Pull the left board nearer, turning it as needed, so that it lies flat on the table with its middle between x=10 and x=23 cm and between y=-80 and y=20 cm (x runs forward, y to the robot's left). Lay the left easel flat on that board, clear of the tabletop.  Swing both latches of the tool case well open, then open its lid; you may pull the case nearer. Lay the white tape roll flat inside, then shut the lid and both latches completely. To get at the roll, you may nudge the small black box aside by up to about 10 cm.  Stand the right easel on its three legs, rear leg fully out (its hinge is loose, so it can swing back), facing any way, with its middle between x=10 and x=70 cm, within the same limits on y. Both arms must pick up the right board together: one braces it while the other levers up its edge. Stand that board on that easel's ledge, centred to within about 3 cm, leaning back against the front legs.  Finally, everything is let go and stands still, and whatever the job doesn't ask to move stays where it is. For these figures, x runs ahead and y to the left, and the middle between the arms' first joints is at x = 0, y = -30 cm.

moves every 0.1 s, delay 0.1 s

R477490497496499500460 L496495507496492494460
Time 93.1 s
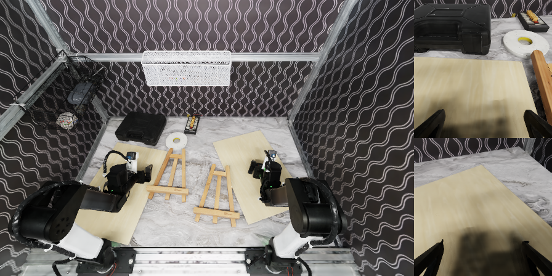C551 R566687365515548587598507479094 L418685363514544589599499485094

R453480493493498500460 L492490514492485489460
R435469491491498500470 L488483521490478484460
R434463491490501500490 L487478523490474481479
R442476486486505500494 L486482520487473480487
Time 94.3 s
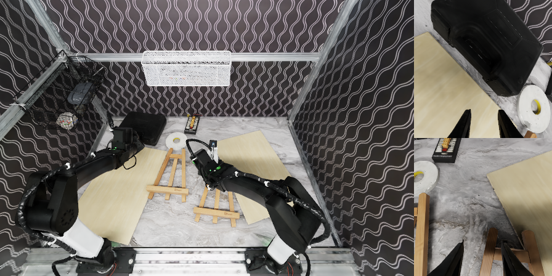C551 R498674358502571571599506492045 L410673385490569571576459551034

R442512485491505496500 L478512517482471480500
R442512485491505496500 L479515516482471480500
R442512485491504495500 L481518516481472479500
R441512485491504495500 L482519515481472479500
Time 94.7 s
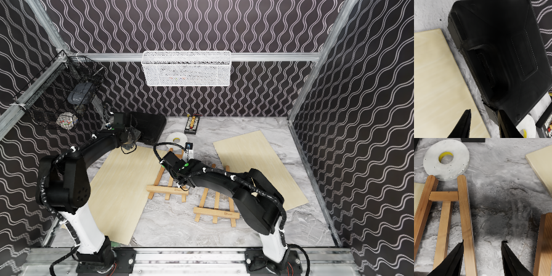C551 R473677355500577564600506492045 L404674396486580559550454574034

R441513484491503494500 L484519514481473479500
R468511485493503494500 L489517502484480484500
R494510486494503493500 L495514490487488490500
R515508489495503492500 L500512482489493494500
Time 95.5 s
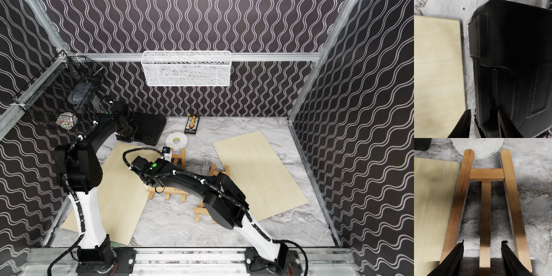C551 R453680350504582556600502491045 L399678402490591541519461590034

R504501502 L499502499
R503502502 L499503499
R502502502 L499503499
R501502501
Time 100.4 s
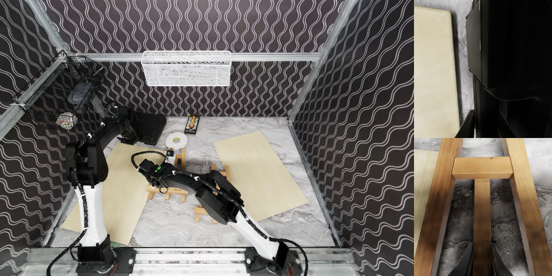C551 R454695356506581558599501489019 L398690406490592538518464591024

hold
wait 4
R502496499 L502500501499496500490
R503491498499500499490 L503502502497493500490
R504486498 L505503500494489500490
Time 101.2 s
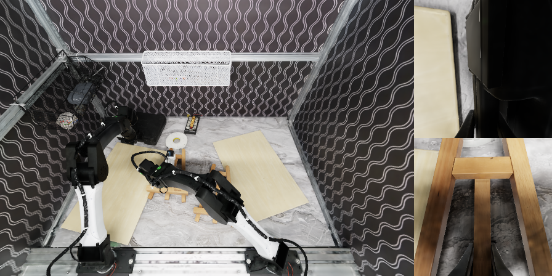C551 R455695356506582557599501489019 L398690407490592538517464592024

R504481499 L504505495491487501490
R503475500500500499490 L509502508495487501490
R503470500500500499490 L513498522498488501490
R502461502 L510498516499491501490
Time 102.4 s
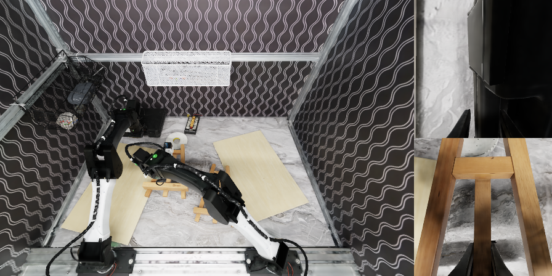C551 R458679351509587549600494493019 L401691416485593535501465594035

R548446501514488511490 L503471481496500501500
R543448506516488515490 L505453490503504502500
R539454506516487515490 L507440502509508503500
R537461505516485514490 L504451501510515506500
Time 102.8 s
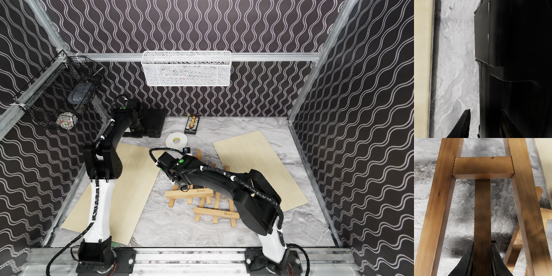C551 R482677343508589545599490502019 L403685414484593534502466594035

R537464504515484513490 L500470498509522510500
R538465503515484512490 L495487489506527513500
R538466504515483512490 L492490489507531515500
R539468503516482511490 L488487484509533517500
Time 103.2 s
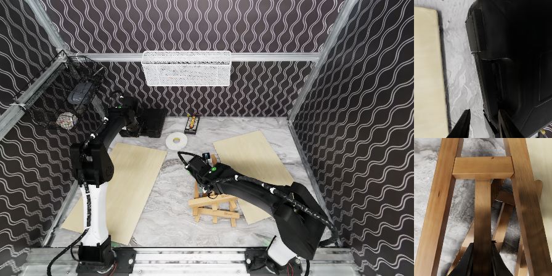C551 R502677336500591542599493514019 L404678408485590540522463590035

R540470502515482510490 L486482479509535518500
R539472501515480510490 L479480468507536519500
R539473501516479510490 L475480462506538521500
R545473505518486508490 L472487452502538522500
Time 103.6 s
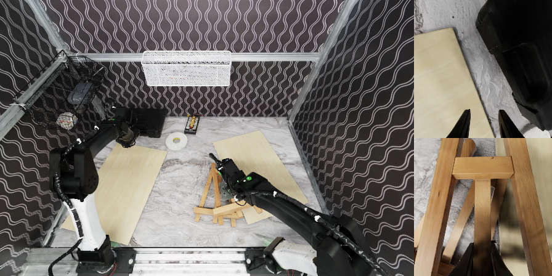C551 R522677328490591539597499526019 L399678394484588545554469578035

R551472510520492507490 L472493446499539523500
R532473515519494505490 L471498443495539522464
R511475517518493502490 L470501441492539522464
R492476518517490501490 L470504440488538520485
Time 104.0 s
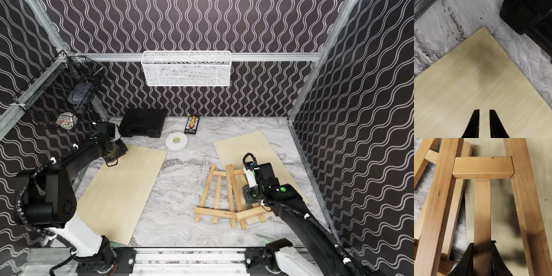C551 R540676325486589542597504525019 L389677372482587546581487557007

R491477520516493502490 L470507438485538519500
R493476521516495501490 L471511437482537516500
R494476522517497501490 L472515435478537514500
R495477522516498501490 L474516436476536509500
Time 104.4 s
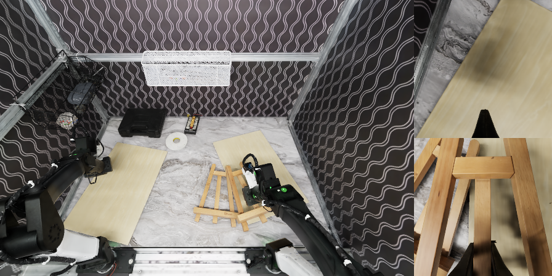C551 R538676325483589542595504531019 L377679351478590538595509531000

R496479521515499502490 L475516436474536506500
R498484518511500501490 L476516437473535500500
R499489514508501501490 L477515438473534495500
R500492511506501501490 L473516445477527491500
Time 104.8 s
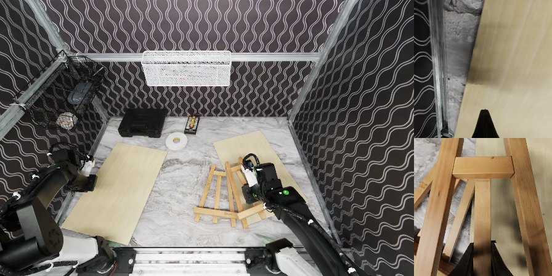C551 R537672328480585550594502534019 L365683331479596520598521502000

R500494508504501501490 L468516452480521487500
R500497505 L474513473488515489500
R500498502 L484509489494512492500
L492506500499510494500
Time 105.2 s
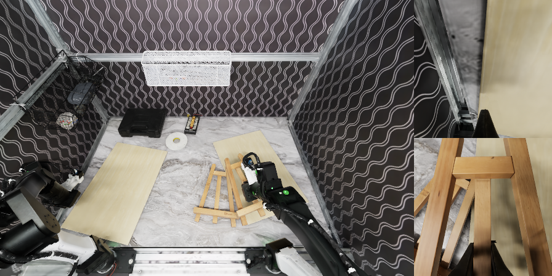C551 R537670330480582553594501534019 L354687316488599502598513487000

L492505504500508495500
L490506505501505495500
L489506504501504495500
L489507504502503496500
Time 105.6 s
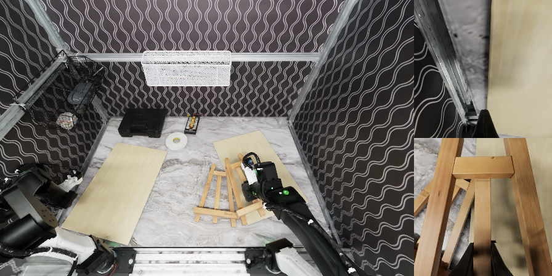C551 R537670330480582553594501534019 L350688316489599501598511481000

L489507504502502496500
L493506504502502496500
L495504506502502496500
L498502506502502496500
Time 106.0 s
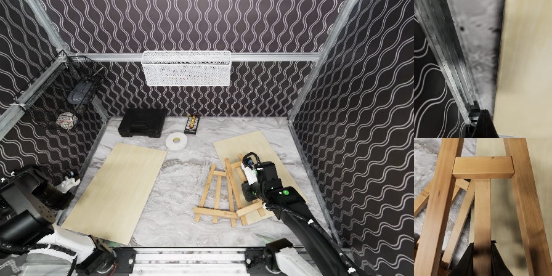C551 R537670330480582553594501534019 L348689315490599500598510481000

L499502506502502496500
L500503505502502496500
L501504504502502496500
L501503503502501496500
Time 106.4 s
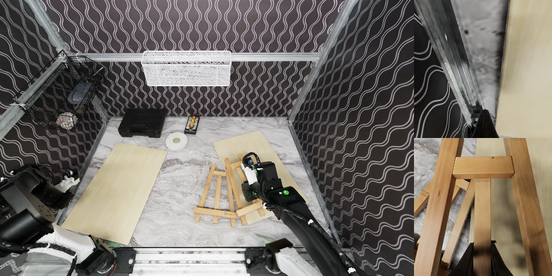C551 R537670330480582553594501534019 L347690316490600501598510480000

L501501502501501498500
L500500502
hold
hold
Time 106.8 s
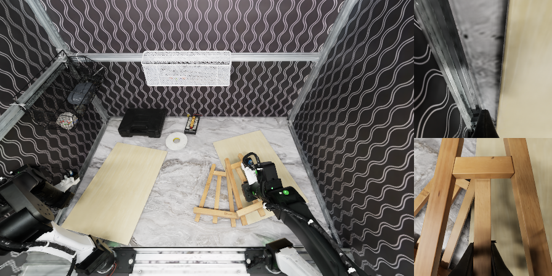C551 R537670330480582553594501534019 L347690316492600503598508479000

hold
L501508498501500499500
L503516496502500499500
L503520495
L504521495
L503514497
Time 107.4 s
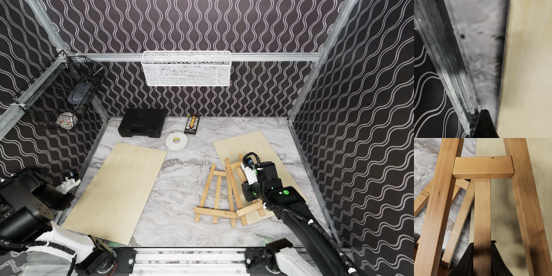C551 R537670330480582553594501534019 L347693316493600504598507479000

L502508498
L507506496
L513506494
L520505494499499499500
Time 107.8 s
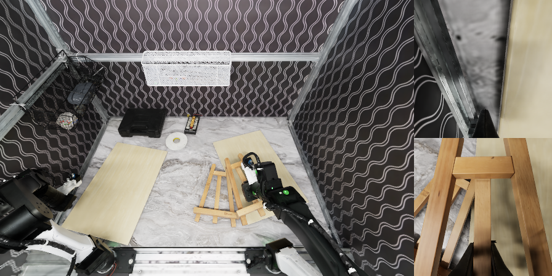C551 R537670330480582553594501534019 L347695316493600505597507479000

L523502496500497499500
L528502496500496498500
L531502496500494498500
L535502495500493497500
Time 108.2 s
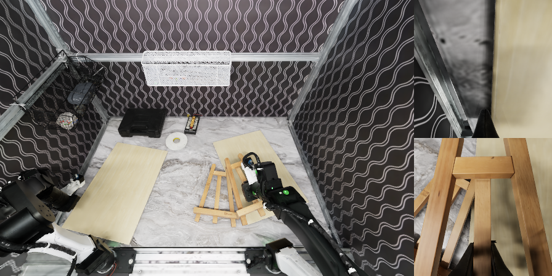C551 R537670330480582553594501534019 L351696316492600506598509480000

L538502494500492497500
L541502493500491496500
L544502492500490496500
L547502491500489496500
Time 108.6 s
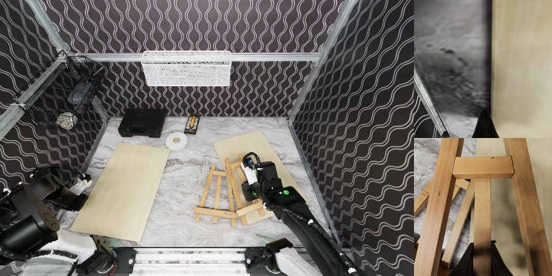C551 R537670330480582553594501534019 L360696317492599507598509485000

L549503490499488496500
L550503489499487495500
L550503487499486495500
L549502485499485495500
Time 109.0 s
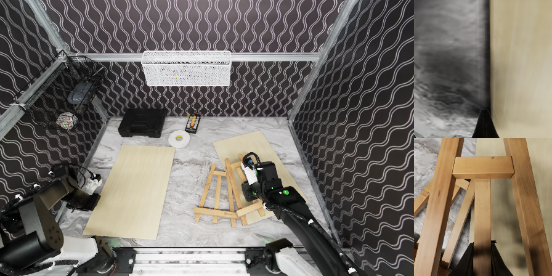C551 R537670330480582553594501534019 L374696316493599508599508491000

L549502484499485495500
L547503483499484495500
L546503483499483495500
L544503482499482496500
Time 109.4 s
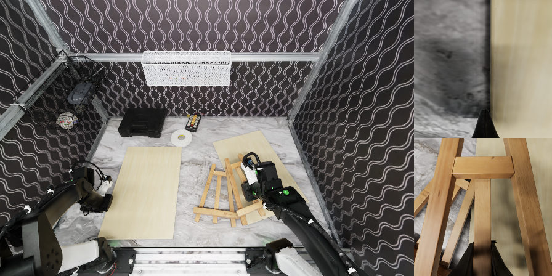C551 R537670330480582553594501534019 L388696314496600508600504500000

L543503481499482496500
L541502481499481496500
L540502481499480496500
L539503480499479496500
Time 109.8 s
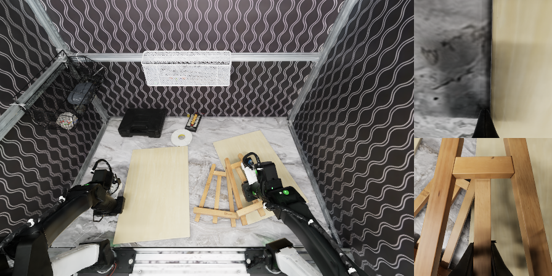C551 R537670330480582553594501534019 L403696311499600508600501509000

L538503479498479496500
L537503478498479496500
L536503479498479496500
L535503478498479497500
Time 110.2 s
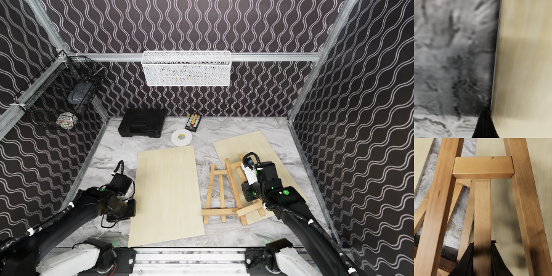C551 R537670330480582553594501534019 L416696306501600507598498520000

L534503478498479497500
L530503479498480497500
L526503482498481498500
L522503485498483498500
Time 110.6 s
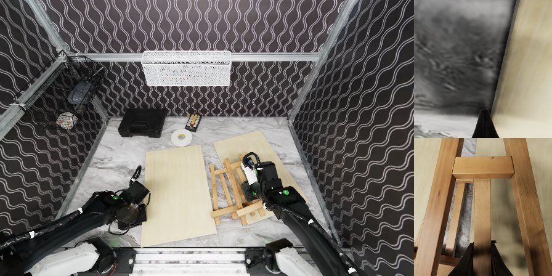C551 R537670330480582553594501534019 L428696300503600506595495531000

L520502488499485499500
L520502489499487498500
L520502490499489498500
L515502493499491497500
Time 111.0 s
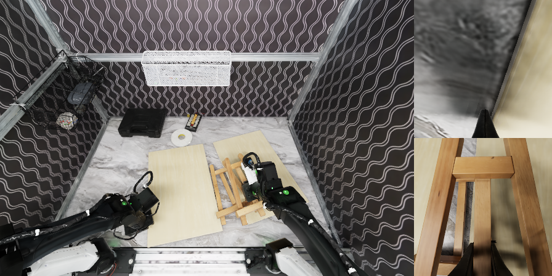C551 R537670330480582553594501534019 L434696296502600505591496540000

L509502496500493497500
L504492497500495497500
L501482497500497498500
L498472497501498498500
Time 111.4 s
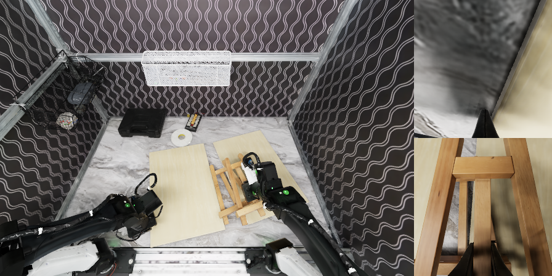C551 R537670330480582553594501534019 L436695295503600504589495545000

L496466498502498499500
L504470516500496504500
L513476534496495510500
L522484553495495513500
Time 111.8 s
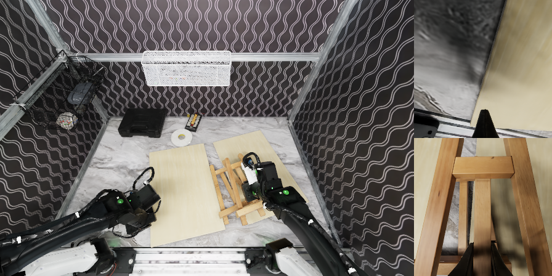C551 R537670330480582553594501534019 L440685298507600505588491546000

L525492561495496514500
L521496561497499513500
L520496562499500513500
L518501561499501513500
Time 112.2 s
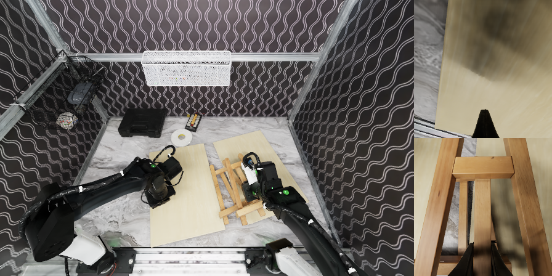C551 R537670330480582553594501534019 L454682319499600499586502551000

L517504560500502512500
L517506559502503510500
L516506558503503509500
L518507559505503507500
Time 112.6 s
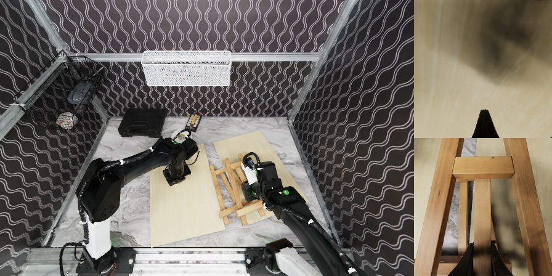C551 R537670330480582553594501534019 L466684342495600500586505550000

L518508559507503506500
L518509559510503504500
L518510560512502502500
L518509561514501500500
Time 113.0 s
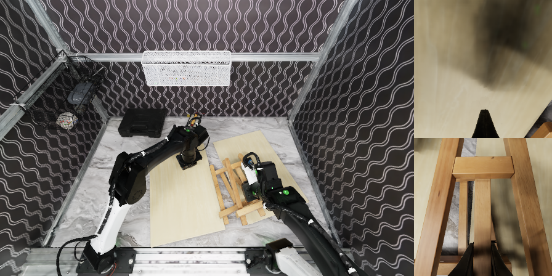C551 R537670330480582553594501534019 L478687363497600509588498548000

L518509563516501499500
L507507542511500501500
L497506521506500504500
L489504504502500506500
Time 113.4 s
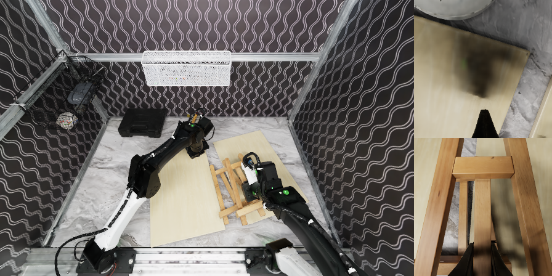C551 R537670330480582553594501534019 L486689380505597523588485546000

L490501502502499506500
L491501503502499505500
L491501502502499505500
L493501502501499504500
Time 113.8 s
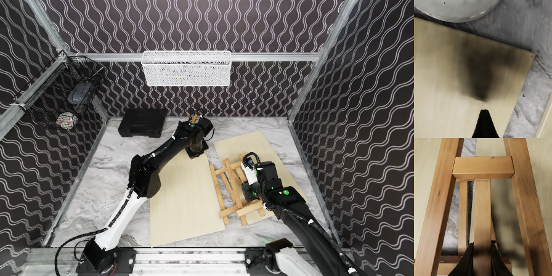C551 R537670330480582553594501534019 L485690380502597523588487546000

L494501501501499503500
L496500500
hold
hold
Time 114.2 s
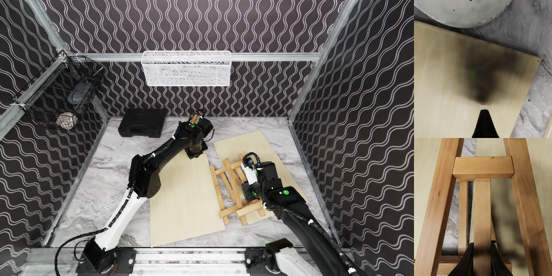C551 R537670330480582553594501534019 L483691380498597523588490546000

L502496502
L502496502
L502496501
L501496501
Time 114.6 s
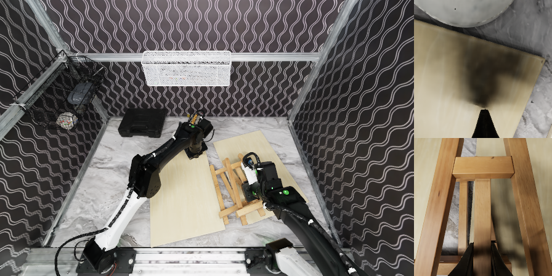C551 R537670330480582553594501534019 L483691380498597523588490546000

L501496500
L501496500
L501495500
L501495500
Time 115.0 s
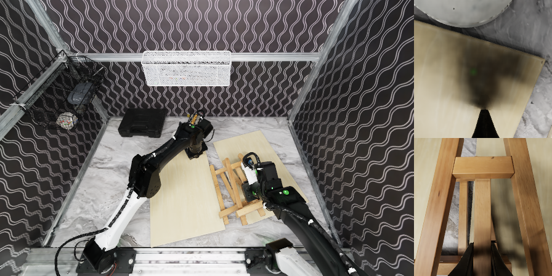C551 R537670330480582553594501534019 L483691380498597523588490546000

L521487491503508493500
L541480481505516486500
L559487474507523479500
L577495475510527473500
L564510486509521478500
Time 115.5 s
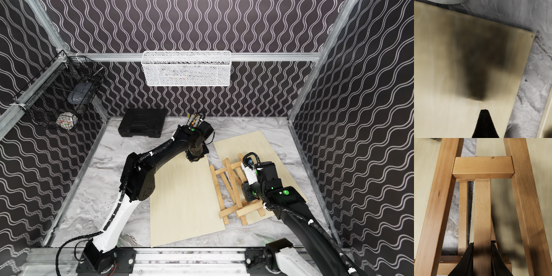C551 R537670330480582553594501534019 L489689374509597524591482536000

L544520498507514484500
L526519505505507490500
L514516508503504494500
L511510506502503496500
